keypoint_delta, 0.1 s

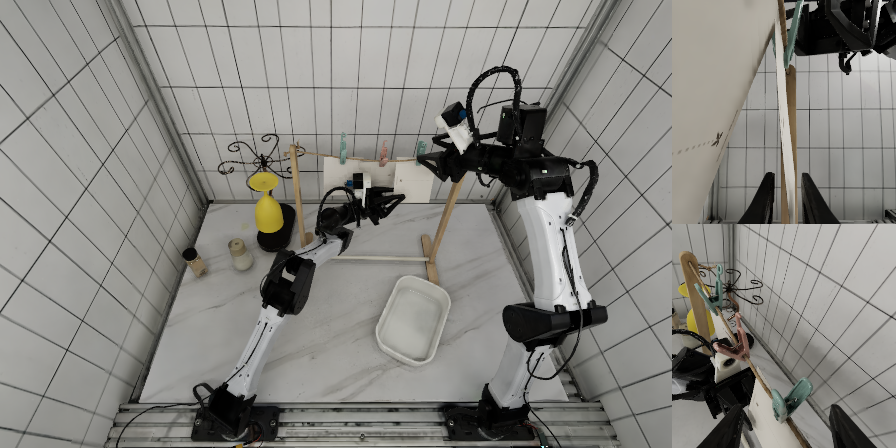R 211 423 573, -66 33 67, 63 -24 74, 58. L 170 580 591, 86 -50 -2, -1 2 -100, 18. Camera 896, 0 76 64, 100 0 0

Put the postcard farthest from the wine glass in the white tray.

R500500501503499503498501496 L495506516498503484505505475
